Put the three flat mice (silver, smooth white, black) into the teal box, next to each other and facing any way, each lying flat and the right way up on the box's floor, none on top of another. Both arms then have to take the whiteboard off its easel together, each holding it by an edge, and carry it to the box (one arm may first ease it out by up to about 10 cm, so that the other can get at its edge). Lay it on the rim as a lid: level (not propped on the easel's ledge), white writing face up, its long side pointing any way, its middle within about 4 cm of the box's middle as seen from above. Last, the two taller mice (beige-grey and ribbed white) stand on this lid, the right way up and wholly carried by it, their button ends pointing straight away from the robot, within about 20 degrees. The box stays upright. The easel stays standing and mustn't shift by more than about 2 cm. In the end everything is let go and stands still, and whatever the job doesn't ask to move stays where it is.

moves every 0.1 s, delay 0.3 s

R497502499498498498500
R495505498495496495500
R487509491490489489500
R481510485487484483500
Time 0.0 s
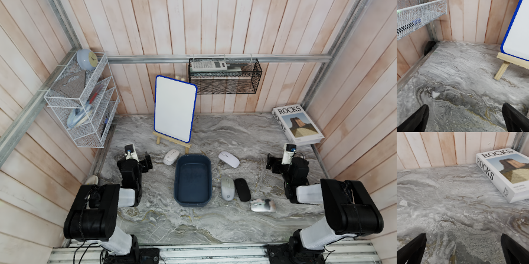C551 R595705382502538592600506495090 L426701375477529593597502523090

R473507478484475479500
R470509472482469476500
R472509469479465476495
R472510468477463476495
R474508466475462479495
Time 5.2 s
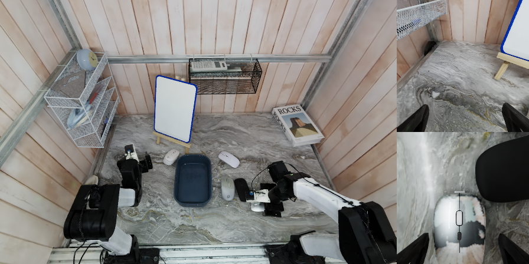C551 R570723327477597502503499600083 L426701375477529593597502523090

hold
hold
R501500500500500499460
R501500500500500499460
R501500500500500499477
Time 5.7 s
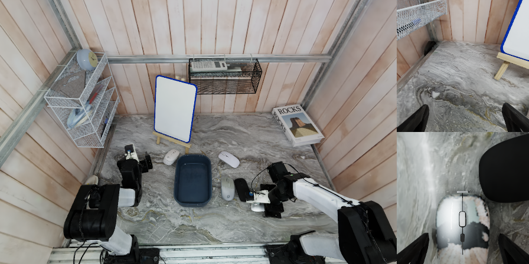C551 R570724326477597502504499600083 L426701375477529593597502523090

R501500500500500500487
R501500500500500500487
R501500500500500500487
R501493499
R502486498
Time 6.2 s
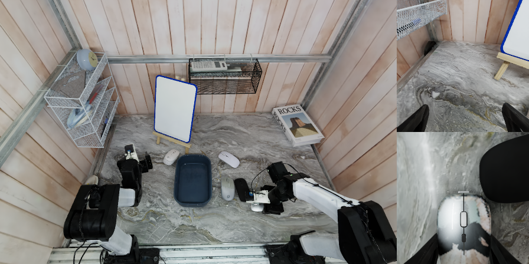C551 R570724326478597501504499600055 L426701375477529593597502523090

R502473495
R502461496
R492460503500499501490
R483467505497499501490
R462476509493498501490
R446481512491498501490
R432480514493500501490
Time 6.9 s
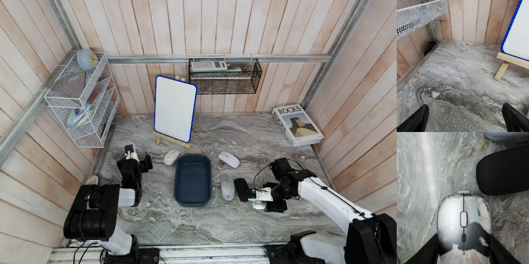C551 R569713326477597502502499600055 L426701375477529593597502523090

R425477515495502502490
R423473512498504503490
R423470511499505503490
R424470513500507503490
R425472516500507502490
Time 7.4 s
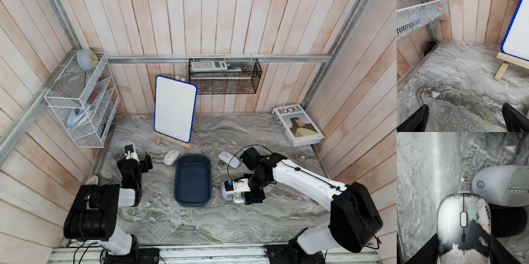C551 R542707331479597492494506600055 L426701375477529593597502523090

R427483518499508501490
R429494516499507499490
R440503508498506498490
R449507501498505498490
R466503496498505499490
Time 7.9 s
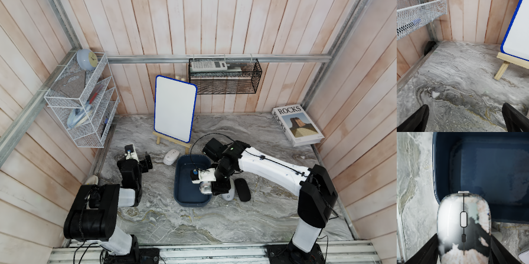C551 R510699336476597494496506600055 L426701375477529593597502523090

R476499497499504500490
R487496500500503501490
R492495502
R495495503
R495495503
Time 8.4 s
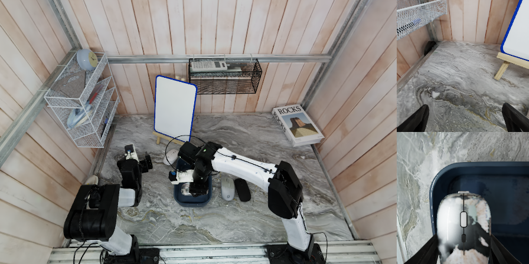C551 R496702334479597491499509600055 L426701375477529593597502523090

R495495504
R494495504
R495496503
R497498502
hold
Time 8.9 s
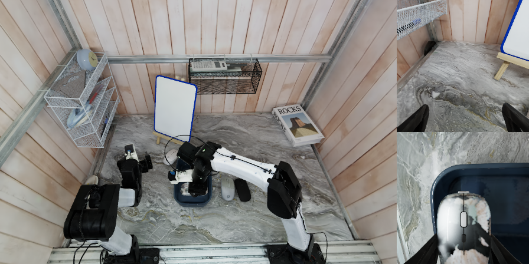C551 R495702335478597492501509600055 L426701375477529593597502523090

hold
R499506500
R499512500
R499526499
R500540499
R500546498
R498543500
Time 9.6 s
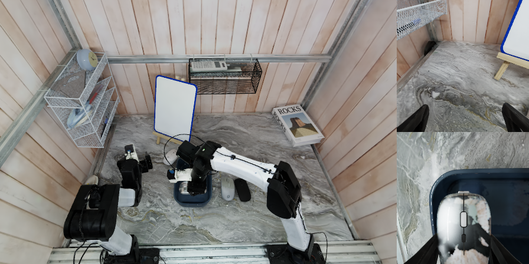C551 R494703335477597493501508600055 L426701375477529593597502523090

R496534502
R495527502501499503490
R496521502
R498519501
R500514500
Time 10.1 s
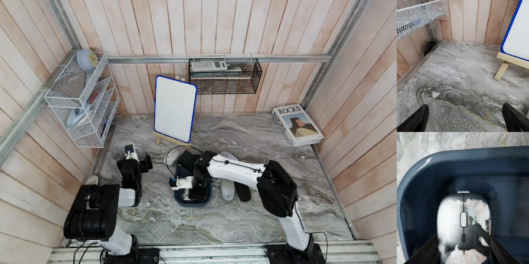C551 R495717334480598491501509600055 L426701375477529593597502523090

R501509499
R501506498
R502505498
R503505497
R503505497
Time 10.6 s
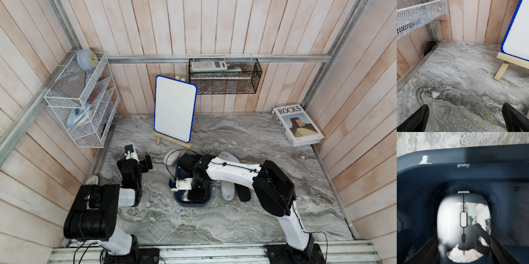C551 R494721335478597492501508600055 L426701375477529593597502523090

R503504497
R501502498
hold
hold
hold
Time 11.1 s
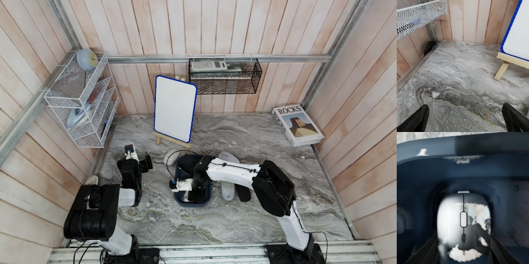C551 R495723335478597492501508600055 L426701375477529593597502523090

hold
hold
R501500499500500499514
R501500499500500499508
R501500500500500499505
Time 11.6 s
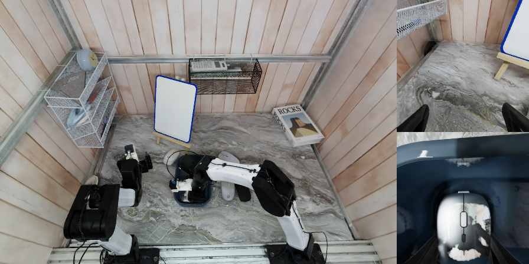C551 R494723335478597492500508600055 L426701375477529593597502523090

hold
hold
hold
hold
R500491501
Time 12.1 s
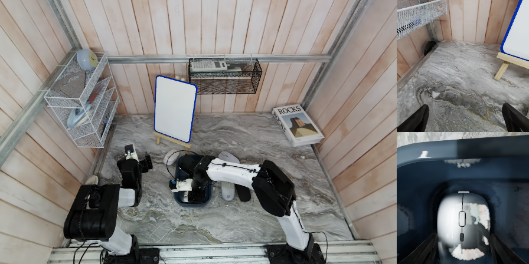C551 R494723335478597492500509600063 L426701375477529593597502523090

R500483501
R499467501
R498453502
R499444502
R501439500
R514447502501507500500
R527458504500513498500
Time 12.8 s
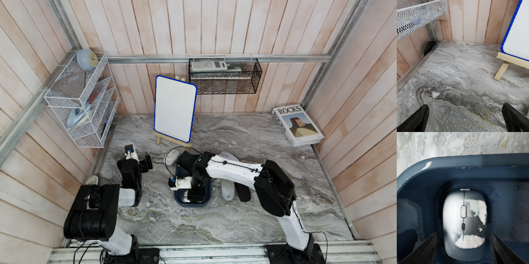C551 R494717335479597491500510600063 L426701375477529593597502523090

R548473507500526496500
R563484512499538494500
R574492515501547493500
R571492517504551496500
R568494513506553498504
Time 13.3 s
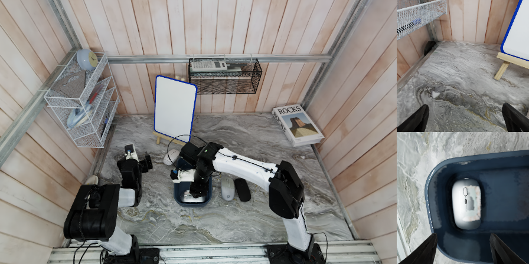C551 R504704335482598491517512598063 L426701375477529593597502523090

R564495512508553500500
R561498511510554502500
R559501510511553503500
R552503508511548503500
R544503508511543503500
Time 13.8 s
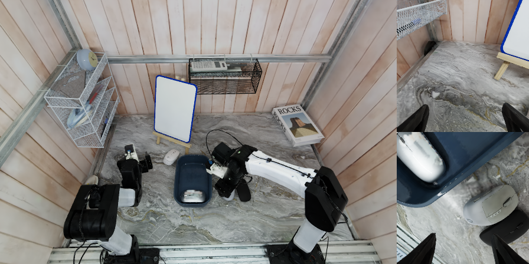C551 R531705336487599500566509574066 L426701375477529593597502523090

R530501509510533502500
R522500509508526502500
R512497510507517502500
R507495510507511501500
R504494509506507501500
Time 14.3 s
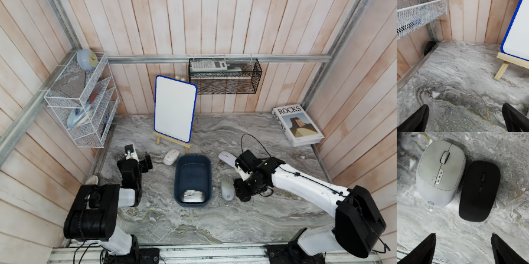C551 R550708334490599511594506534066 L426701375477529593597502523090

R503494509506505501500
R503494508506504500500
R504494508506504500500
R504495507505504500500
R503497504503503500500
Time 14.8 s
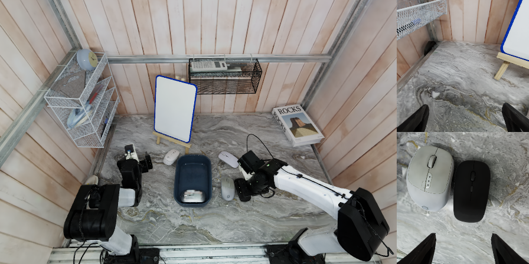C551 R551709335490598514597506525066 L426701375477529593597502523090

R502500502
hold
hold
hold
hold
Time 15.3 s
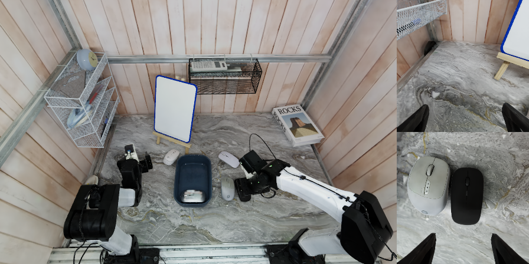C551 R552707337490598519597505522066 L426701375477529593597502523090

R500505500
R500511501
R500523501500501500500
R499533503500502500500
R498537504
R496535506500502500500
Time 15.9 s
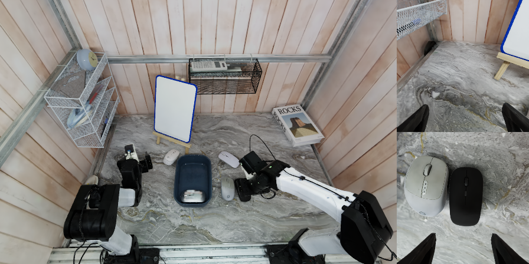C551 R553709337490598519598505521066 L426701375477529593597502523090

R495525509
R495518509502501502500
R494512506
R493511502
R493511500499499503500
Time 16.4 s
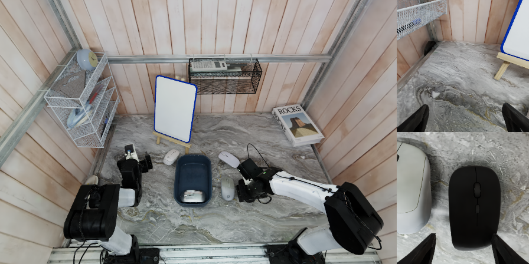C551 R554721338494598520598502518066 L426701375477529593597502523090

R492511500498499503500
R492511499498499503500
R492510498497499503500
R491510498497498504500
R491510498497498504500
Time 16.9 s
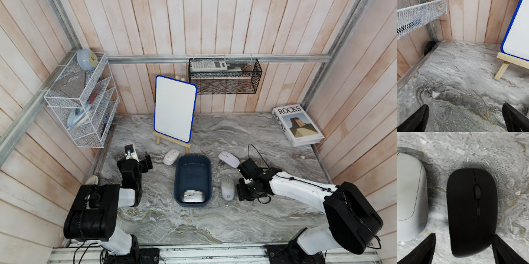C551 R555721339495597522598502517066 L426701375477529593597502523090

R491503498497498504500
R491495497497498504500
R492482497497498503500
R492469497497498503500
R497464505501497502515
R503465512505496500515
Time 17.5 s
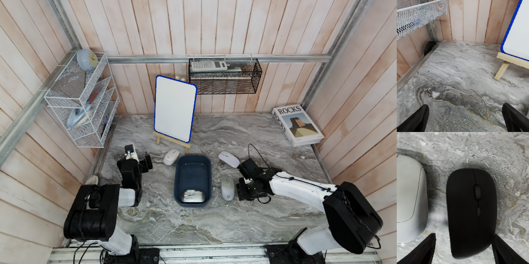C551 R554721339494598521598503517066 L426701375477529593597502523090

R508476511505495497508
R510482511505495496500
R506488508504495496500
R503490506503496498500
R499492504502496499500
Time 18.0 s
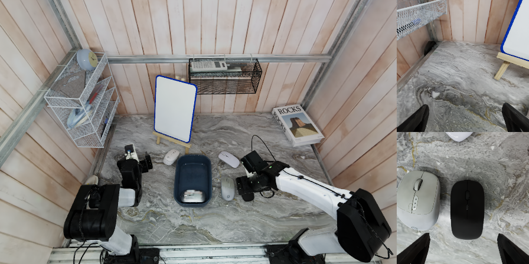C551 R555711342492596526598503518081 L426701375477529593597502523090

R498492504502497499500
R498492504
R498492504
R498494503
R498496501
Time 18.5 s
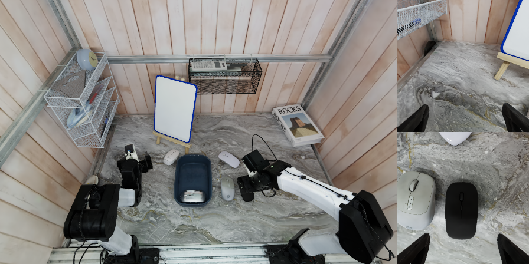C551 R556709343494596527598500520081 L426701375477529593597502523090

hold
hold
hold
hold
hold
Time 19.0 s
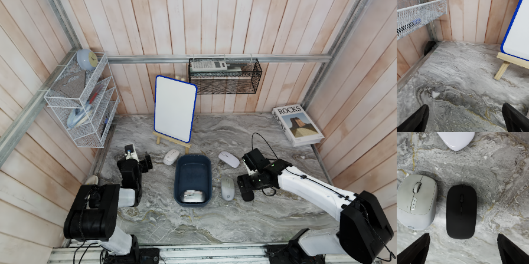C551 R556708344494596528598500522081 L426701375477529593597502523090

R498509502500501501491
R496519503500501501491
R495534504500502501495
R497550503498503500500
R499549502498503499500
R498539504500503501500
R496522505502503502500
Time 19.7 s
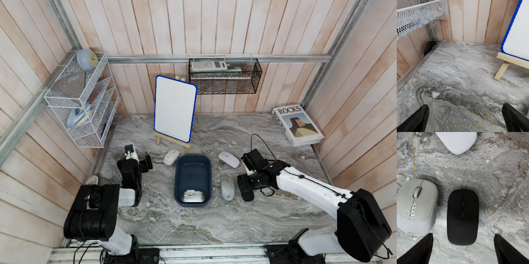C551 R555712345493595529598500522073 L426701375477529593597502523090

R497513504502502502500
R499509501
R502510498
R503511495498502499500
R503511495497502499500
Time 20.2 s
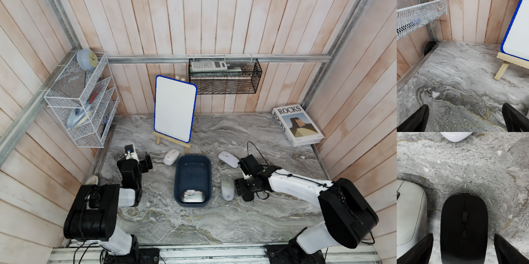C551 R554721347493595530598500521073 L426701375477529593597502523090

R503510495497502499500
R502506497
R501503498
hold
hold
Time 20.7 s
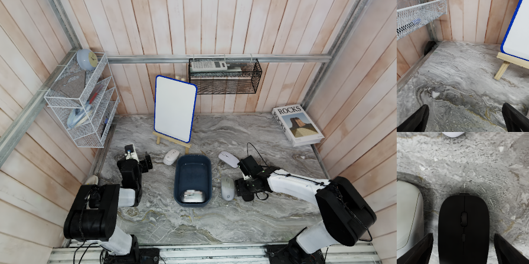C551 R555723346494596528598500520073 L426701375477529593597502523090

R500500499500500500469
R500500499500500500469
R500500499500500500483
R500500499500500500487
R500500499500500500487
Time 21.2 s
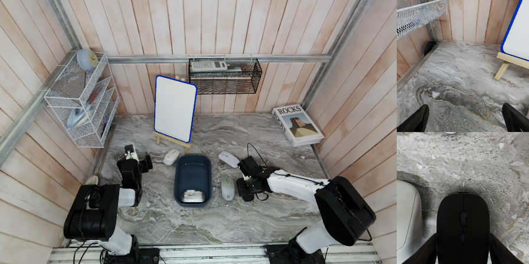C551 R555724346494596528598500519056 L426701375477529593597502523090

R500500499500500500487
R500492500
R500483499
R500469500
R499456502500499500490
R488448511502490497490
R481450515501481493490
R467452512501467493490
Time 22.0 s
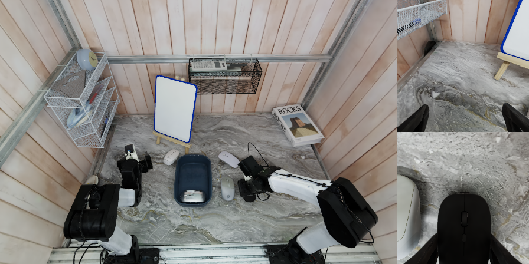C551 R555719345496596527598499519056 L426701375477529593597502523090

R457454507500457494490
R446456498501451499490
R437456493501448505490
R428465490500447508490
R422473491499446509490
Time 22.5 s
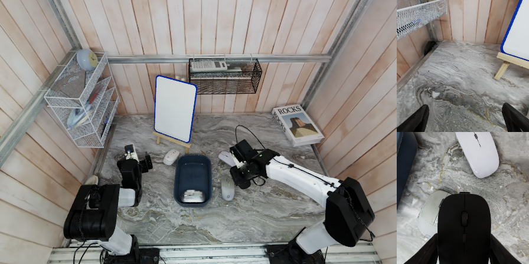C551 R543702351490595529589495545056 L426701375477529593597502523090

R418494497498447504490
R417511501497448500490
R428523501498453496490
R442527498498458495490
R462515493499467497490
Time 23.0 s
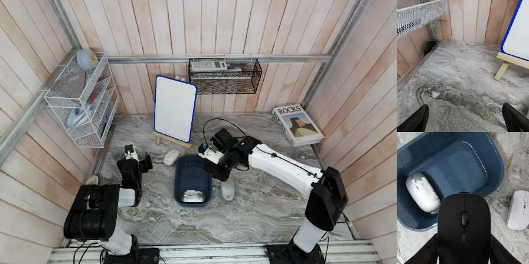C551 R511694352470594515542499591055 L426701375477529593597502523090

R474503492499475499490
R485494492499483501490
R491491494499489502490
R494493494498493502490
R495495494498495502490
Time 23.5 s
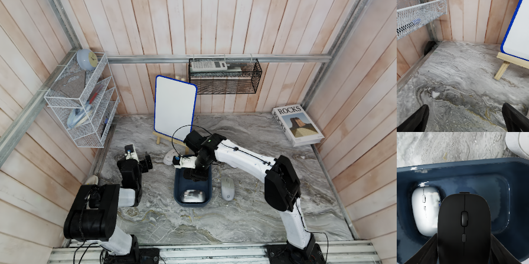C551 R496703352473596504507498600055 L426701375477529593597502523090

R494495495498495503490
R493495495498496503490
R494495496499497502490
R496497497
R498499498
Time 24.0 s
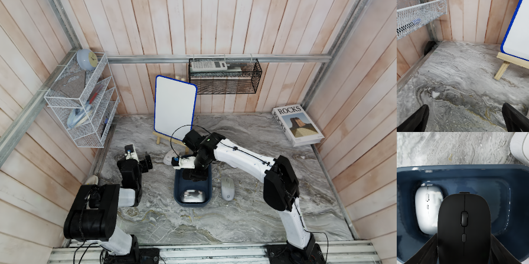C551 R496703352473596502502499600055 L426701375477529593597502523090

hold
hold
hold
hold
hold
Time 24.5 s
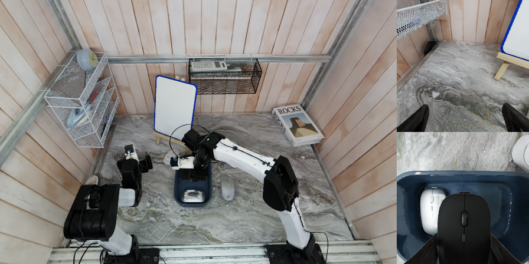C551 R494702351472596500501500600055 L426701375477529593597502523090

R500506501
R500512501
R499526501
R500540500
R501545500
R499544502500500501490
R497535504
R496528504502500503490
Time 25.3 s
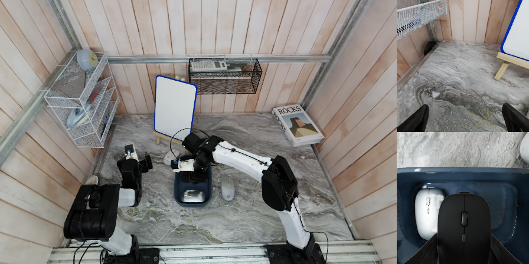C551 R495710350473596499500501600056 L426701375477529593597502523090

R497521504502500503490
R498518503
R499513502
R501510502
R502508500
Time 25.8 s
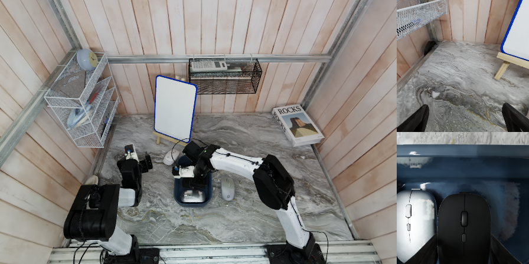C551 R494721350472596500500500600056 L426701375477529593597502523090

R503507500
R504507499
R504507499
R504506498
R502503499
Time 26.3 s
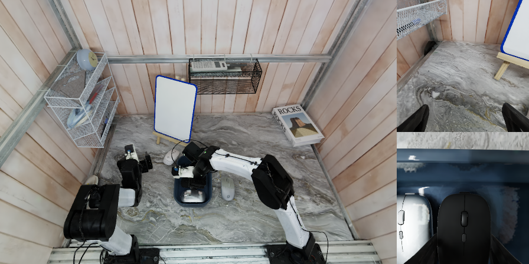C551 R493722351470595501500499600056 L426701375477529593597502523090

hold
hold
R500501500500500500514
R500501500500500500508
R500500500500500499505
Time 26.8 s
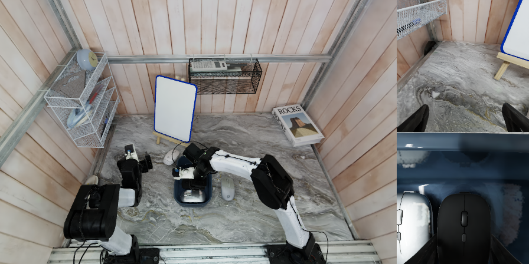C551 R494723350471596500500500600056 L426701375477529593597502523090

hold
hold
hold
hold
R500491501
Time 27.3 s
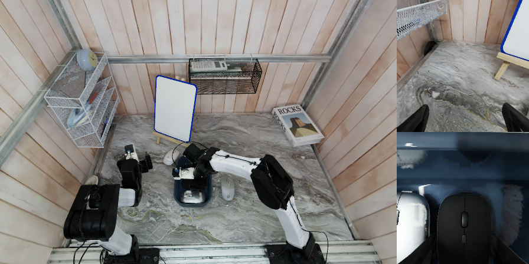C551 R494723350471596500500500600063 L426701375477529593597502523090

R500482502
R500468502
R500456501
R501448500
R503443499
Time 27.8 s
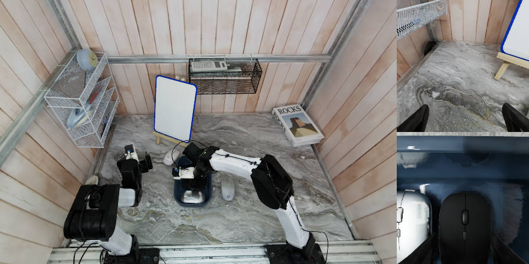C551 R494722350472596499500501600063 L426701375477529593597502523090

R513450504501504500500
R522457510501507500500
R541467522501515498509
R556473537501523497509
R570479549501530497514
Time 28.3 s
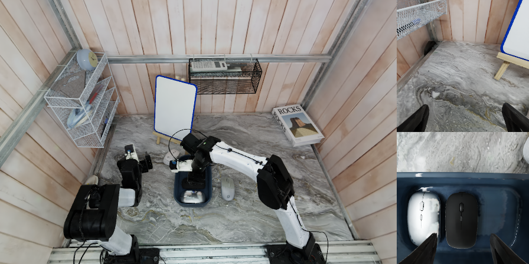C551 R493707351472596499500501600063 L426701375477529593597502523090

R576486551501533497509
R575497548501533497506
R569505546501532497500
R559506538502528498500
R550505535503525499500
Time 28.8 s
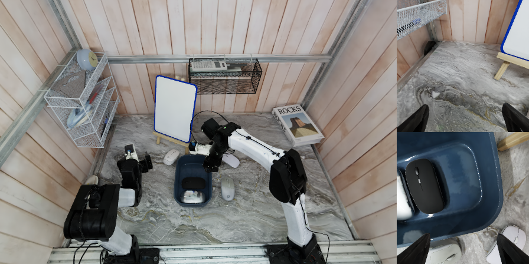C551 R518705370477597506534502594080 L426701375477529593597502523090

R537503524503519499500
R526501517503514500500
R514499509503509500500
R508498504502506500500
R505496503503504500500
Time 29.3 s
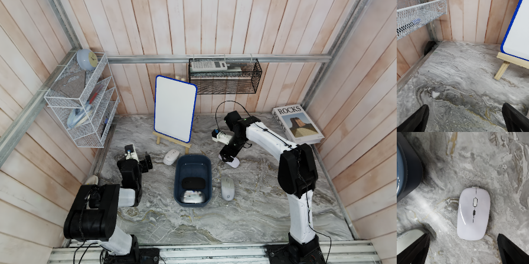C551 R536708382482598511558502582081 L426701375477529593597502523090

R505495503503503499500
R505495503502503499500
R505494503502503500500
R504494502502503500500
R503494502502502500500
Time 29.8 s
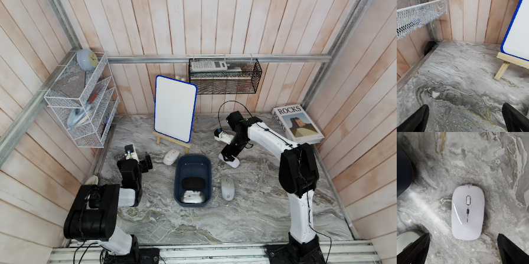C551 R538709383482598512561502579081 L426701375477529593597502523090

R502494501
R501493501
R500495501
R500498500
hold
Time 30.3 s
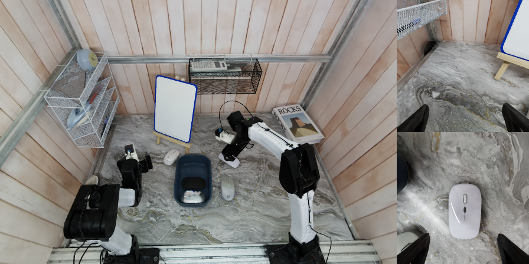C551 R539708384483598513563500578081 L426701375477529593597502523090

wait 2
R500511501
R499520501
R498534502
R497544504
R496544506
